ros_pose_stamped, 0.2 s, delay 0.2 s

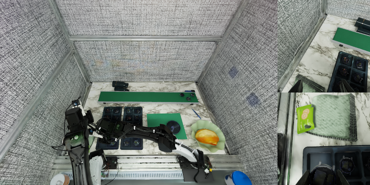R 132 316 94, 3 62 -79, 100 -3 2, 36. L 220 393 267, 78 32 -54, 38 -93 0, 52. Camera -131 69 885, 64 -1 -77, -1 -100 1
right_pose: {position: {x: 0.1317, y: 0.3158, z: 0.0940}, orientation: {x: -0.675, y: -0.661, z: -0.241, w: 0.222}}
right_gripper: {position: 0.0362}
left_pose: {position: {x: 0.2196, y: 0.3928, z: 0.2672}, orientation: {x: -0.862, y: -0.168, z: -0.469, w: 0.093}}
left_gripper: {position: 0.0520}

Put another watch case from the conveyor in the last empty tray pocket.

right_pose: {position: {x: 0.1241, y: 0.3152, z: 0.0458}, orientation: {x: -0.669, y: -0.682, z: -0.206, w: 0.214}}
right_gripper: {position: 0.0251}
left_pose: {position: {x: 0.2197, y: 0.3929, z: 0.2670}, orientation: {x: -0.862, y: -0.168, z: -0.469, w: 0.093}}
left_gripper: {position: 0.0523}
